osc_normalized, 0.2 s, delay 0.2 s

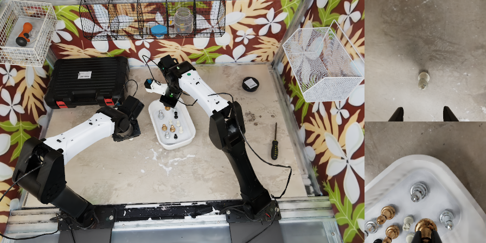R 434 4 107, 11 31 -94, 92 -38 -1, 12. L 310 164 86, 31 11 -94, 28 -96 -2, 40. Camera -111 -48 899, 50 -1 -87, -4 -100 -1

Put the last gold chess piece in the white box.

[-0.005, -0.004, -0.149, -0.002, 0.003, 0.000, 1.00, 0.045, 0.013, -0.134, -0.003, -0.005, 0.001, 0.13]
